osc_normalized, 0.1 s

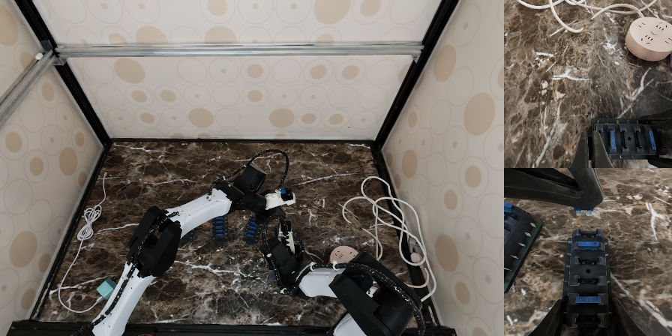R 283 -179 23, 73 -6 -68, -5 -100 4, 47. L 372 -177 72, -4 -77 -64, -100 4 2, 4. Camera -100 -74 929, 62 -1 -79, -2 -100 -1

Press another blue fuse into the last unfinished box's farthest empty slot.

[-0.002, -0.001, 0.000, -0.002, -0.001, -0.004, 0.15, 0.000, 0.000, 0.000, 0.000, 0.000, 0.000, 1.00]
